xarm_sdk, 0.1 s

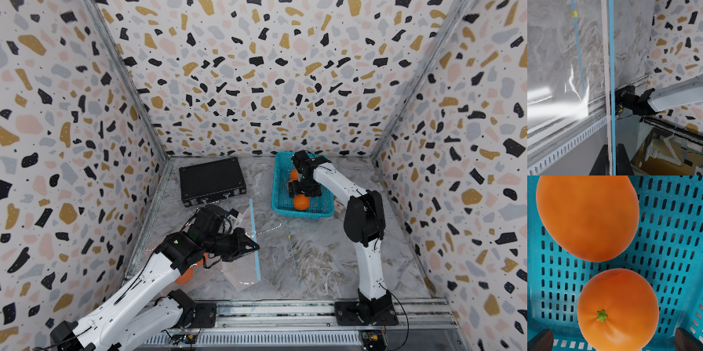R 436 -131 84, 15 0 -99, 5 -100 1, 87. L 149 71 226, 11 -83 -55, 7 -55 84, 3. Camera -105 64 882, 64 -3 -77, -1 -100 2
right.set_servo_cartesian([436.2, -131.2, 84.1, 179.3, -8.7, 2.8])
right.set_gripper_position(777)
left.set_servo_cartesian([149.3, 71.4, 226.0, 123.4, -0.2, 7.5])
left.set_gripper_position(26)

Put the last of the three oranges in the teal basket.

right.set_servo_cartesian([436.0, -130.4, 93.3, 179.8, -9.4, 2.8])
right.set_gripper_position(787)
left.set_servo_cartesian([149.6, 71.4, 226.1, 123.4, -0.3, 7.5])
left.set_gripper_position(0)
